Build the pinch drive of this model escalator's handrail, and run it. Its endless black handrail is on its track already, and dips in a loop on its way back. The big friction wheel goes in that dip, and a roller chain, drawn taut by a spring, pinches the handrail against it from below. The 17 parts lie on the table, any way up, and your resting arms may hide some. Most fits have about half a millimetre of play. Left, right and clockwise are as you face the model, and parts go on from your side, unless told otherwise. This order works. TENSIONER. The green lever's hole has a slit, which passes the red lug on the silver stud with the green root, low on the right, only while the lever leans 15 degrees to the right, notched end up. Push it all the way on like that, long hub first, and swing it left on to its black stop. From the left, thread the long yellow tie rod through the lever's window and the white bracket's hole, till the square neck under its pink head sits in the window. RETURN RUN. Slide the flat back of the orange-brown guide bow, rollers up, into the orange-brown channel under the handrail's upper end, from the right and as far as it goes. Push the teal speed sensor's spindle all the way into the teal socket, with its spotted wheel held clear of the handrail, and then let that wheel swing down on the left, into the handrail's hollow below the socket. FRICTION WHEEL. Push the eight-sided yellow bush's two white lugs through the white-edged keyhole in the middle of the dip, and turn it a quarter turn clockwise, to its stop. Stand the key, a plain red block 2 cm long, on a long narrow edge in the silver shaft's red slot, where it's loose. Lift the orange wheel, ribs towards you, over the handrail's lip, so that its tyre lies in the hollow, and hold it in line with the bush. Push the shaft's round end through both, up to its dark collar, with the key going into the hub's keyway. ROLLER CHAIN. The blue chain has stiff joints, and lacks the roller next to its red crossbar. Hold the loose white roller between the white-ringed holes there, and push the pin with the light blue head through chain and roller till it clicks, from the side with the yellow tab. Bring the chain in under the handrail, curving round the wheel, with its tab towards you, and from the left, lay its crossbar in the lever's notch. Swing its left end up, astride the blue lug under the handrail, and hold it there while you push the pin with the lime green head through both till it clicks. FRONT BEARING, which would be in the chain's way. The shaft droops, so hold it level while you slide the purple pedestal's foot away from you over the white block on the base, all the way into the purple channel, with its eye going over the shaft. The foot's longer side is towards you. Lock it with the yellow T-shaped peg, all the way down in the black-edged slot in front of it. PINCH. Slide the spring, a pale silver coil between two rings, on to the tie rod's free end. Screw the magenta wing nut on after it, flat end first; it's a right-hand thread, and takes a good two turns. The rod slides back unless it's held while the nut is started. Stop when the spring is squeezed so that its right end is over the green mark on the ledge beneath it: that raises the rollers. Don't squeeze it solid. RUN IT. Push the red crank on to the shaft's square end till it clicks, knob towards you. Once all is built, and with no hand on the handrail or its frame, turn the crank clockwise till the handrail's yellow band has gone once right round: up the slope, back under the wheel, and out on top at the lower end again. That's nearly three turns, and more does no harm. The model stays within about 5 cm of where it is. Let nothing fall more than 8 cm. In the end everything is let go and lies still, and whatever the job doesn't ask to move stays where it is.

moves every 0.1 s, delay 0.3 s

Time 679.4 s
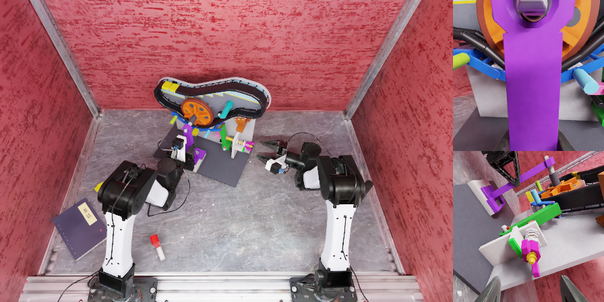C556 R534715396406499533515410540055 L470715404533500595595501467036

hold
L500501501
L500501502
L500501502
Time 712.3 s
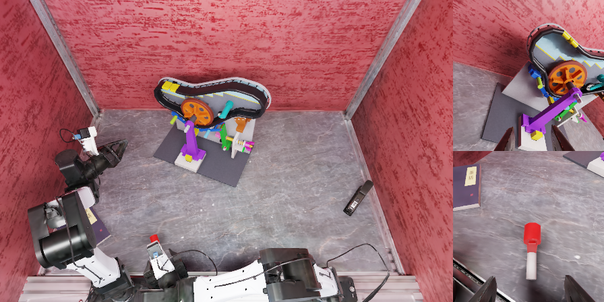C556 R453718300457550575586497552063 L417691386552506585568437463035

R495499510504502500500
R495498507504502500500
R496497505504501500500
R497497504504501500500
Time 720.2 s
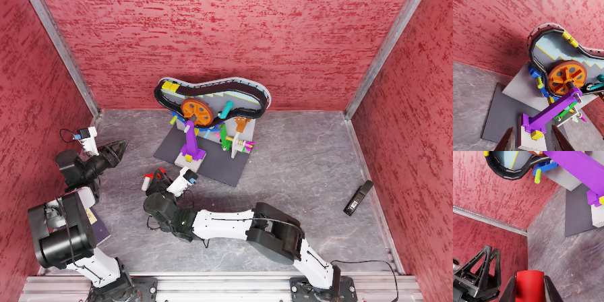C556 R451697360474515595551586500023 L417691386552506585568437463035

R513482531504509527490
R512481529504508525490
R512482529504506520490
R511485528504504516490
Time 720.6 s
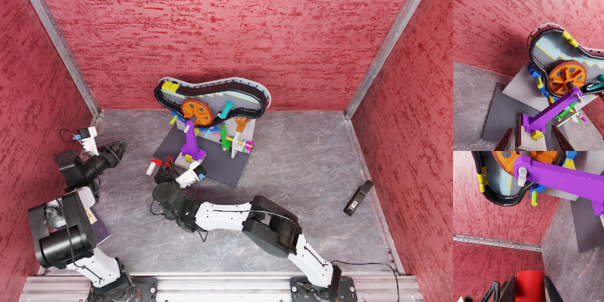C556 R456696372482508598526596497023 L417691386552506585568437463035

R508488524503503512490
R504491521502501509490
R500492517502499506490
R498493515502498505490
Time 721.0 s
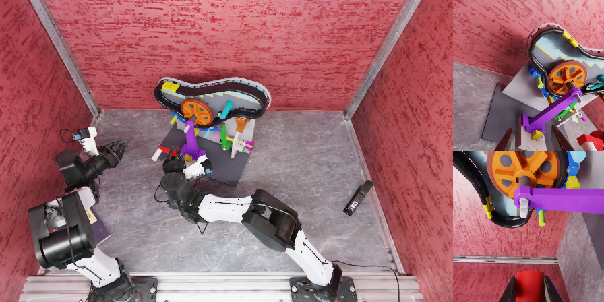C556 R462694381489503599510599498023 L417691386552506585568437463035

R498494513502498504490
R498494512501498503490
R498494511501498503490
R497494511501498503490
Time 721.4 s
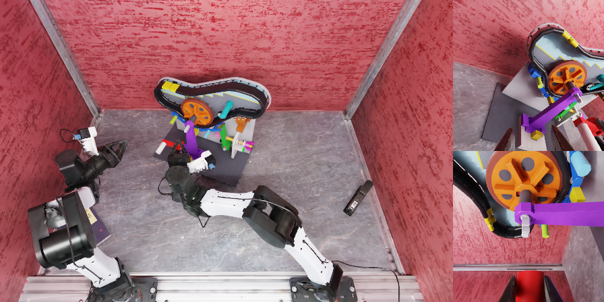C556 R464693386490502600506600498023 L417691386552506585568437463035

R498494511501498503490
R497495510501499502490
R496496507
R495496505
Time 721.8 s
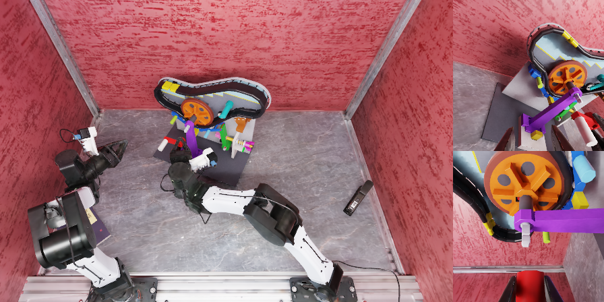C556 R465693389490502599506600499023 L417691386552506585568437463035

R495497503
R495497503
R496498503
R498498502
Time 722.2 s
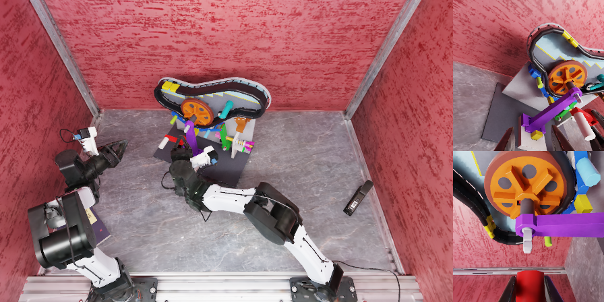C556 R466692390490502599505600499023 L417691386552506585568437463035

hold
hold
hold
hold
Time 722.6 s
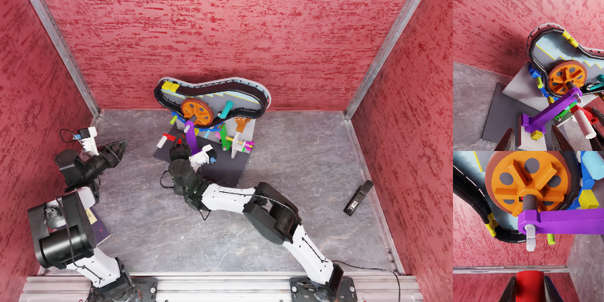C556 R464692391489501599504600500023 L417691386552506585568437463035

hold
R501500501500500501490
R502500503501500502490
R503500504501500503490
R504500505501501504490
R503499505501501504490
R503498505501500504490
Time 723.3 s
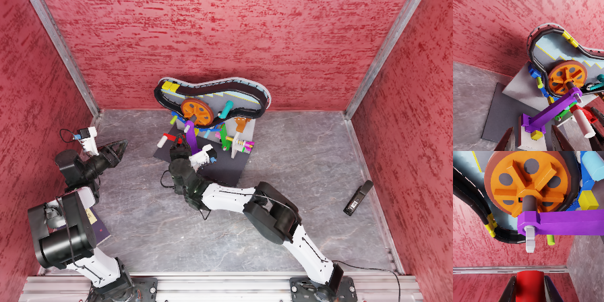C556 R465692391489501599504600499023 L417691386552506585568437463035

R502497504502500503490
R502496504502500503490
R501497503502500503490
R500497503
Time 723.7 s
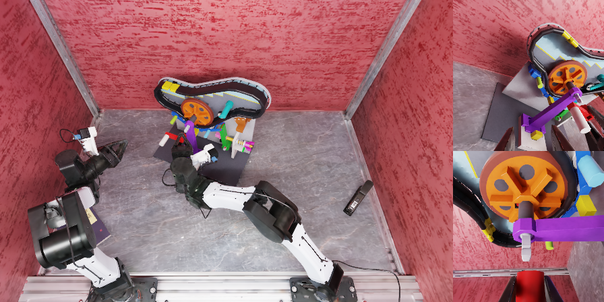C556 R466693393490501599502600499023 L417691386552506585568437463035

R500496502
R500495502
R500495502
R500496501
